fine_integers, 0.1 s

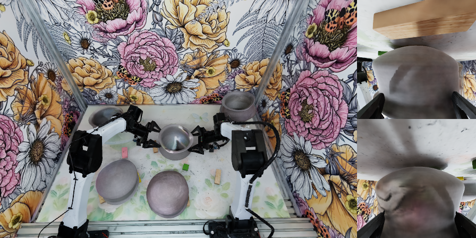R 396 -166 87, 12 85 -52, -99 15 1, 93. L 425 -2 91, -12 -84 -53, 99 -13 -3, 93. Camera -121 -67 862, 66 -4 -75, -6 -100 0
39631,-16562,8657,-14579,16967,8284,9340,42512,-203,9100,17215,15346,-9848,9302

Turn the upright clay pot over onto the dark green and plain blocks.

39327,-14963,12395,-14442,15939,8829,9340,41380,-2159,12457,17267,14100,-10317,9340
